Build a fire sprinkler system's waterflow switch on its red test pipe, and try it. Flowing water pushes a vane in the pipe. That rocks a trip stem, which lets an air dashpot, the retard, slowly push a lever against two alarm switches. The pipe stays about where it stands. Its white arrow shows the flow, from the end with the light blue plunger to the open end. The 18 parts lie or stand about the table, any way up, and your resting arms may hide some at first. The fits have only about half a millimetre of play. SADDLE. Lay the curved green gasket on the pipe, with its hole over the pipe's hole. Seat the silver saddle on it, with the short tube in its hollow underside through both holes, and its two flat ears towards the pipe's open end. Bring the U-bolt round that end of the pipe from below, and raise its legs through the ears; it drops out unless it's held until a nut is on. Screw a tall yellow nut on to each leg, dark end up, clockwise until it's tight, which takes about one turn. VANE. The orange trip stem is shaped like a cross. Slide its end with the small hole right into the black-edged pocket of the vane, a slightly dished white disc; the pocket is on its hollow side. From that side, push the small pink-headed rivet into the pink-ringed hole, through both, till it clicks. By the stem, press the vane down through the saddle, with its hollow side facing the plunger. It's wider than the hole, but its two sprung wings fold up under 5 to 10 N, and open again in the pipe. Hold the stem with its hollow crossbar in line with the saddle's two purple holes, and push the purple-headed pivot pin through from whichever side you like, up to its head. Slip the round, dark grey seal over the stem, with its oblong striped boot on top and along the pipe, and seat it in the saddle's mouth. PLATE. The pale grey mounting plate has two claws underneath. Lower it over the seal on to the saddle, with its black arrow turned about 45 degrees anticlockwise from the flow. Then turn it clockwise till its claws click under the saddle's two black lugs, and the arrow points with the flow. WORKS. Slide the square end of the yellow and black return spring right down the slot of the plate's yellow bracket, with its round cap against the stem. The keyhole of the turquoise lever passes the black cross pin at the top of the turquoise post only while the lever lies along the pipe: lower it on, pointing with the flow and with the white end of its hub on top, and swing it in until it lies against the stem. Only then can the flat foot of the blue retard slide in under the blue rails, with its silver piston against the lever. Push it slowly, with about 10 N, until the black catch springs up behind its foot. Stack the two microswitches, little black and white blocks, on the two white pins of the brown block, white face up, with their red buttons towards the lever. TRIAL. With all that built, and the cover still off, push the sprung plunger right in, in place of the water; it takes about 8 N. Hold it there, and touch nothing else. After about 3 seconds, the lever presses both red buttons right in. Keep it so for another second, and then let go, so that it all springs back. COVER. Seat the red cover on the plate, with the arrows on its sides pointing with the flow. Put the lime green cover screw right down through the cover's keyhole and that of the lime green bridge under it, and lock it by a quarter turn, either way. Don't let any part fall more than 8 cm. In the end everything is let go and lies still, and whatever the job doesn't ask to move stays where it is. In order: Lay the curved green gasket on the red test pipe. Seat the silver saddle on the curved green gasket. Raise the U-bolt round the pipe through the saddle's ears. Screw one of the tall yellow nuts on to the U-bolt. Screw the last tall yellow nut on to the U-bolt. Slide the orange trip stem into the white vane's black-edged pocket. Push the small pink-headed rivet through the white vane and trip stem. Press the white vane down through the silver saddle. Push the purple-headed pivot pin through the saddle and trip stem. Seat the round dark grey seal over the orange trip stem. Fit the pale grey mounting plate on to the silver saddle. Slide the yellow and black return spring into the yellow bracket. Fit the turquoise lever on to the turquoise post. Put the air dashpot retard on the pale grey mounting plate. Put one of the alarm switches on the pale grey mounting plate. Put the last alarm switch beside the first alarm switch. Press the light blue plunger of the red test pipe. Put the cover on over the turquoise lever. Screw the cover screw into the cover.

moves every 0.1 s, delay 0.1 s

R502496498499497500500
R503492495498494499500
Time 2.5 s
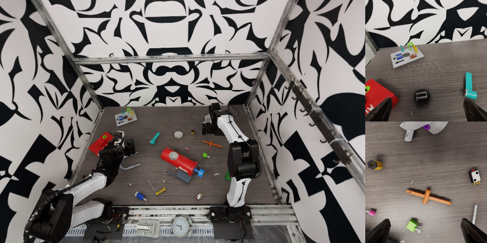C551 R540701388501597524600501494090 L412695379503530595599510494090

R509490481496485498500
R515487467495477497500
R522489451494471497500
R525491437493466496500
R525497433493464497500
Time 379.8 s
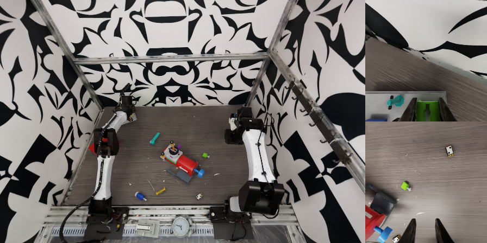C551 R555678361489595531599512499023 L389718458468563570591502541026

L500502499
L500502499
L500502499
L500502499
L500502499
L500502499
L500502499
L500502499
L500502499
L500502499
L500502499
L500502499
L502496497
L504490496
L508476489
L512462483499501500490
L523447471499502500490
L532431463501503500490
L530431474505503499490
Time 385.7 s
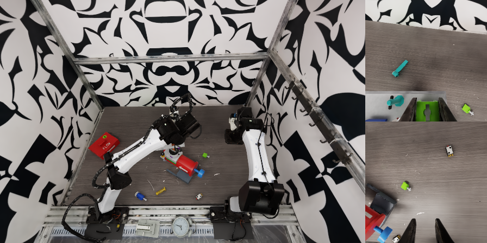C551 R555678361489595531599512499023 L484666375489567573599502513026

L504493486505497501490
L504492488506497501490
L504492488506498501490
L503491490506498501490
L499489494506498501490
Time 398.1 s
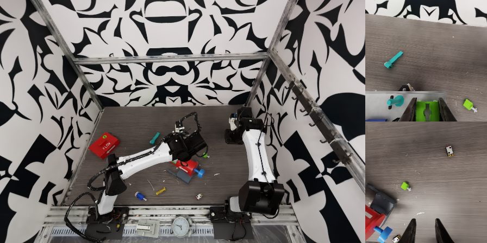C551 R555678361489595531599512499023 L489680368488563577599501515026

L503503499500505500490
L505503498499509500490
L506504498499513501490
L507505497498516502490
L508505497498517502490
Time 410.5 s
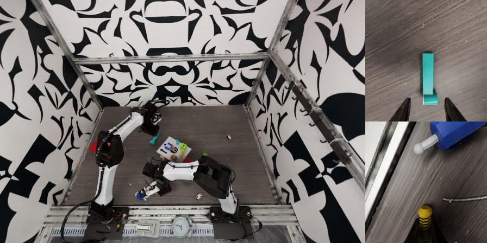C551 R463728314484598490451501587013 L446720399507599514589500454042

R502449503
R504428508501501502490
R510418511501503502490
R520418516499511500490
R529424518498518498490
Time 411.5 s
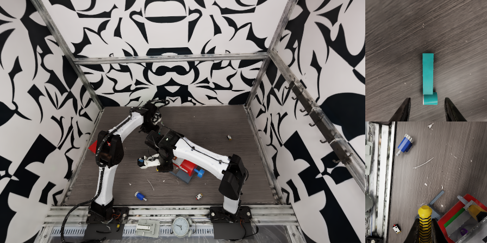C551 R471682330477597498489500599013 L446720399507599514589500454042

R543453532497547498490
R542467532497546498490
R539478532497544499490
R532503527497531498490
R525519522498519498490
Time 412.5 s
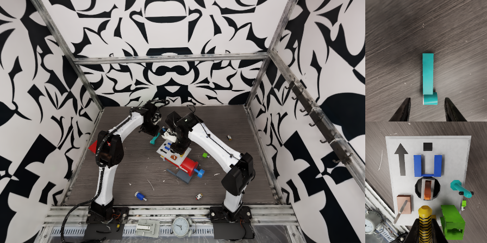C551 R491678348484599506555503584013 L446720399507599514589500454042

R500493502503500503490
R501493501503500502490
R501493502503500502490
R501493502503500502490
R501495501
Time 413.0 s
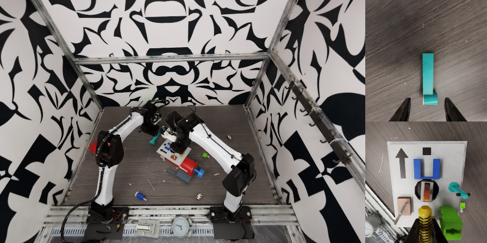C551 R490677349482598509555503584013 L446720399507599514589500454042

R501498500
hold
R501502499
hold
hold
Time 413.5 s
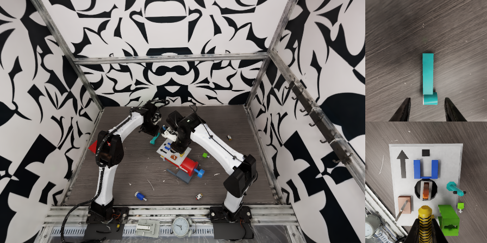C551 R490676349481598510555502584013 L446720399507599514589500454042

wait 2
R498500501
R496501501
R495501503
R494501504
R494501504
R494501504
R494502504
R495502505
R495502504
R496502504
R498502502
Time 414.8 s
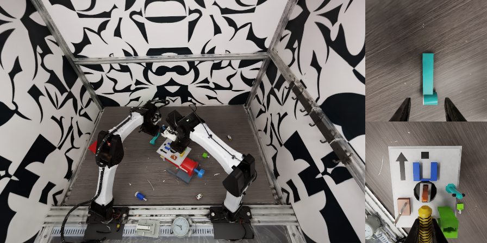C551 R490676350481598510555502584013 L446720399507599514589500454042

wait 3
R499500500
R499501500
R499502500
R499503499
R499503499
R499504499
R500505498
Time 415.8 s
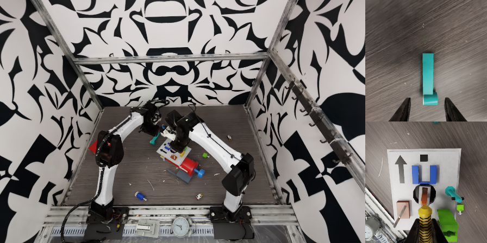C551 R489676351481598510555502583013 L446720399507599514589500454042

R500506498
R500507498
R501508497
R501508497
R502508497
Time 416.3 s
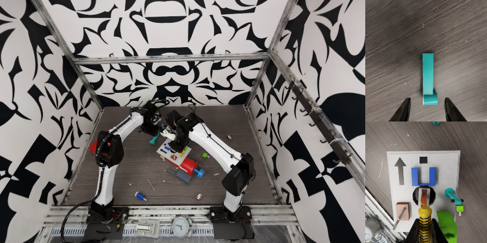C551 R488676351480597511555502583013 L446720399507599514589500454042

R502507497
R502508497
R502506496
R502506496
R502506496
R502506497
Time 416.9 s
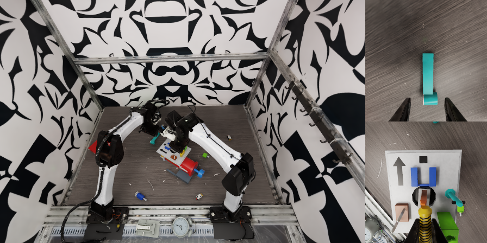C551 R488677351480597511556502583013 L446720399507599514589500454042

R502506497
R502506497
R502506497
R502506497498500498490
R502506497498500498490
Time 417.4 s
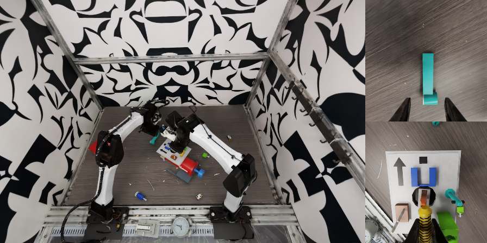C551 R488677351479597512555501583013 L446720399507599514589500454042

R502506497497500498490
R502506497497500498490
R502506497497500498490
R502506497497500498490
R502505497497500498490
R502503497497500498490
R503502497497500498490
R502500497498500498490
R502499498
R503497498498500498490
R503498498
R503497498
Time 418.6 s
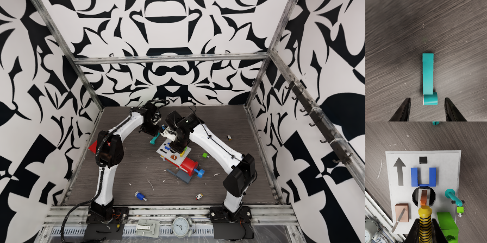C551 R488677351480597512555501583013 L446720399507599514589500454042

R503497498
R503498498
R503497498
R503497498
R503497498
R502497499
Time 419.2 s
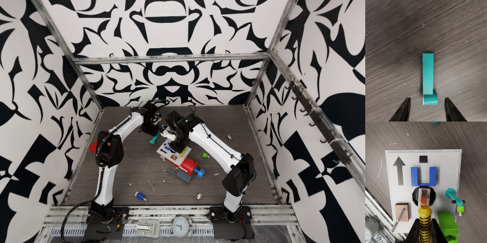C551 R489677351481598510555502583013 L446720399507599514589500454042

R501496501
R499495502
R499495502
R499495501
R499496502
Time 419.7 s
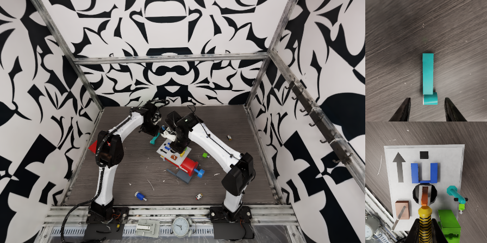C551 R489677350482598509556502583013 L446720399507599514589500454042

R498496502
R498496502
R498497501
R499499501
R499500501
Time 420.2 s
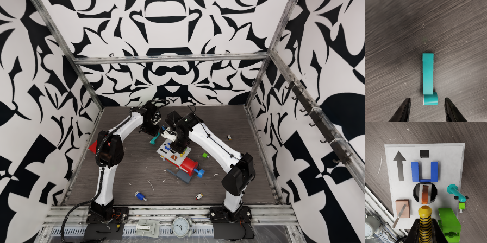C551 R490677350483598509556502583013 L446720399507599514589500454042

R499501501
R499502501
R499503501
R499503501
R499504501
R499505501
R499506501
R499506501
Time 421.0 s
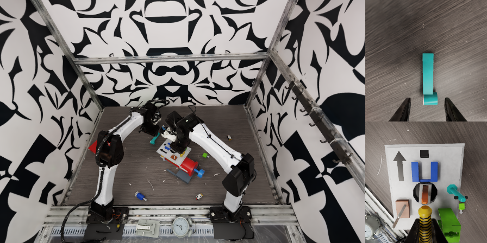C551 R490677350482598509555502583013 L446720399507599514589500454042

R499506501
R499506501
R499506501
R499506501
R499506501
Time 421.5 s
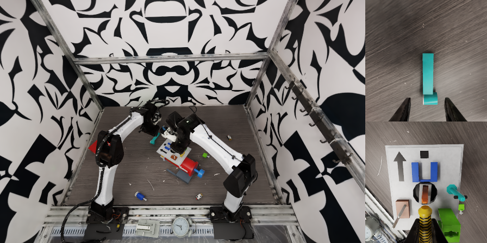C551 R490677350481598511555502583013 L446720399507599514589500454042

R499506501
R499506501
R499506501
R499506501
R499506501
R499506501
R499506501
R499506501
R498505501
R498505501
R498505501
R498505501
R497505501
R497504501
R497504502
R497504502
R497504502
R497504502
R497504502
R497504502
R497504501
R497504502
R497504502
R497504502
R497504502
R497504502
R497504502
R497504502
R497504502
R496503502
R496503502
R496503502
R496502502
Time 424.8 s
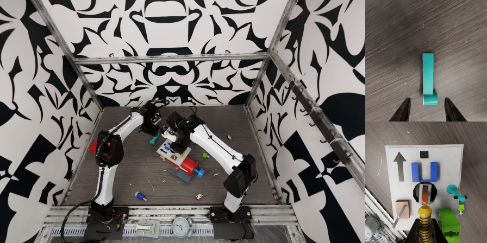C551 R490677350481598511555502583013 L446720399507599514589500454042

R496502502
R496502502
R495502502
R495502502
R496502502
R496502502
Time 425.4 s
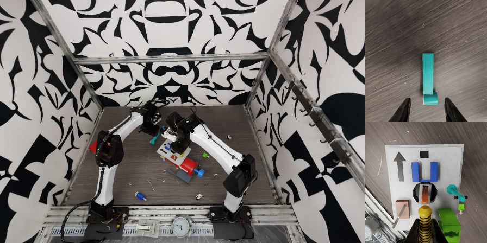C551 R490677350481598510555502583013 L446720399507599514589500454042

R496501502
R496501502
R495501502
R496501502
R496501502
R496501502
R496502502
R496501502
R496501502
R496501502
R495502503
R495502503
R495502503
R495502503
R494502503
R494502504
R494502504501500501490
R494502504
R494502504
R493502504
R493502504
R494502504
R494502504
R493502504
R494502504
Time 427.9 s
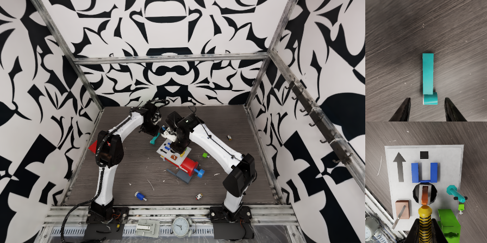C551 R489678350482598510555502583013 L446720399507599514589500454042

R498496501
R497490502503500504490
R497490502503500504490
R497490502503500504490
R498490502503500503490
R498490502503500503490
R498491502503500503490
R498492501502500503490
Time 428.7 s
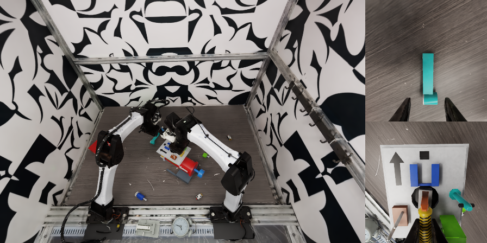C551 R489680350483598509555502583013 L446720399507599514589500454042

R498492501502500503490
R498494501
R498496501
R498498501
R498499501
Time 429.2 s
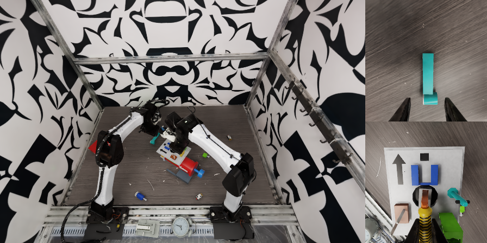C551 R489678350481598511555501583013 L446720399507599514589500454042

R498499501
R499500501
hold
R500502501
R501502501
R501503500
R500505499
R500506499
R500509499
R500510499
R500511499
R500513499
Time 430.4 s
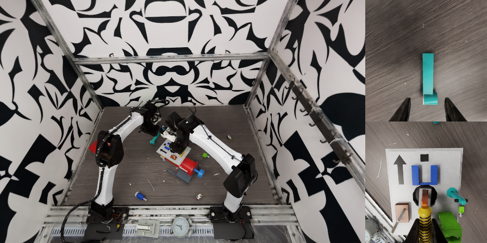C551 R489678350480597512555501583013 L446720399507599514589500454042

R501514500
R500515499
R500516499
R500516499
R500514499
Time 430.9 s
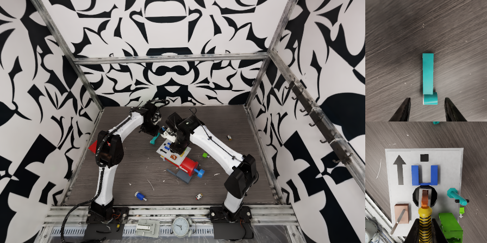C551 R489679350479597513555501583013 L446720399507599514589500454042

R500513499
R500512499
R501512499
R500511499
R500507499
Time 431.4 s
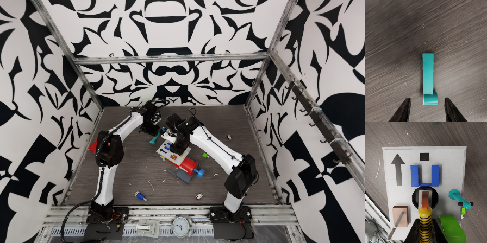C551 R489681350480597512555501583013 L446720399507599514589500454042

R500505499
R500504499
R500503499
R500503499
R500502499
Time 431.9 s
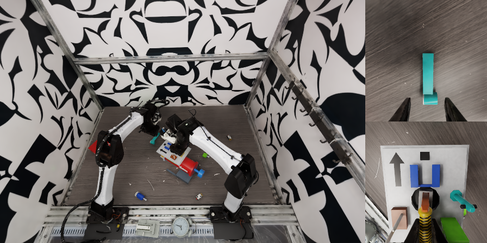C551 R488681350480597512555502583013 L446720399507599514589500454042

R500502499
R500502499
R500502499
R501502500
R501502500
R501502500
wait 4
L501506500501500500500
L501513501
L501520500502500499500
L502521502503500498500
L503517504503500498500
L504510507504500498500
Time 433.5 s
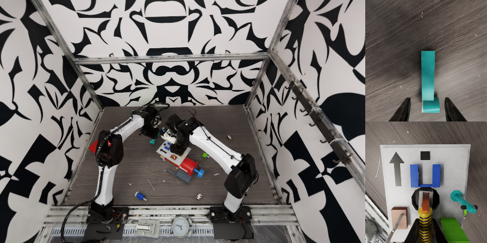C551 R489682350480597511555502584013 L445726397506599512589500454042

L505508508504500498500
L504511505
L503510503
L503512503
L502514502
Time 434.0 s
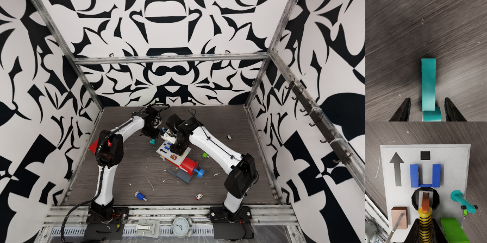C551 R489682350480597511555502584013 L446728400508598516589501454042

L502517500
L501517499
L501515499
L502513500
L502513499
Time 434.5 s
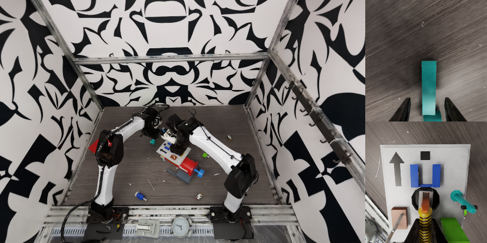C551 R489682350480597511555502584013 L446729400508598517589501454042

L501513499
L501513499
L501513498498500500460
L501512497498500501460
L501511497498500501479
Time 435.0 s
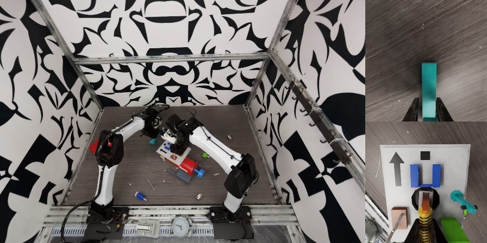C551 R489682350480597511555502584013 L446730401508598518589501454010

L501507498
L500506498
L499506498
L500506498
L499506499
L499505499
L499505499
L500505498
L499505499
L499505499
L499505499
L499505499
L499505499
L499505499
L499505499
L499505499
R500501500500501499514 L499505499498500500538
R500501500500501499507 L499505499498500500538
R501501500500501499505 L499505497498500501525
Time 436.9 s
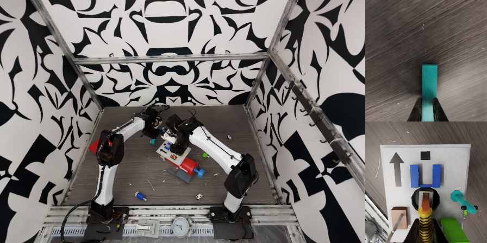C551 R488682351479597511555502584018 L446731401508598518589501454025

R506497498 L500499496
R508494497 L500495497
R508494497 L500495497
R508494497 L499495497
R509489496 L501496497
R508484496 L502496496
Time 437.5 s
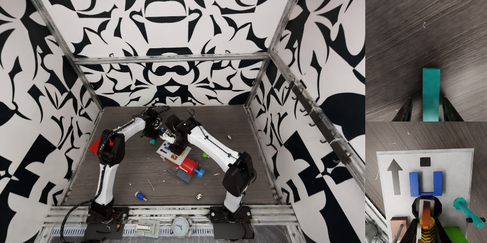C551 R487684351479597510555503584020 L446733401508598517589501455037

R506477497 L503497497499501501500
R504476497 L503497497
R504479496 L503497497
R504485495 L503497497
R504490495 L503497497
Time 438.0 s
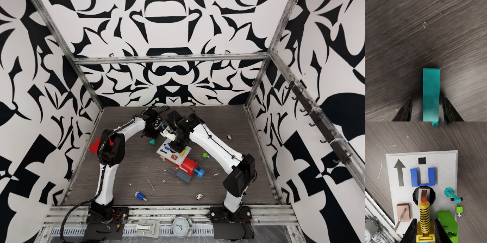C551 R488675351479597513555501583020 L446733401508598517589501455037

R503494496 L503497497
R502496497 L503498497
R501496497 L502498498
R500495498 L500498499
R499497499 L500498500
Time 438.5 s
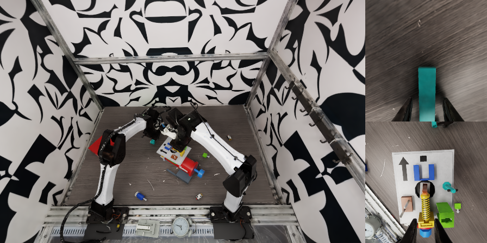C551 R490671350479597513555501583020 L447733400507598516589502454038

R499502499497500499500 L500498500
R499506499497500498500 L500498500
R499508499497500498500 L500498500
R498508500497500498500 L500498500
R498507500497500499500 L500498500
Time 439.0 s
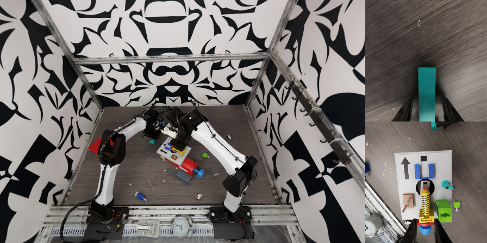C551 R490669350479597513555501583020 L447733400507598516589502454038

R498507501 L500498500
R499503500 L500498500
hold
hold
L500498501
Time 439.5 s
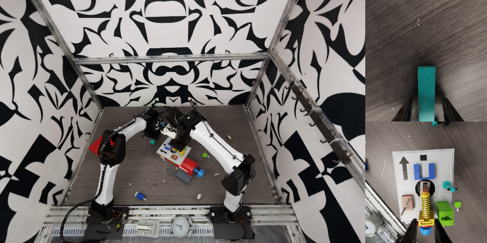C551 R490671350481597512555501583020 L447733400507598516589501454038

L500498501
L500498501
L500498501
L500498501
L500498501
L500498501500500500462
L500498501500500500462
L499498503501500500483
L500498504502500500483
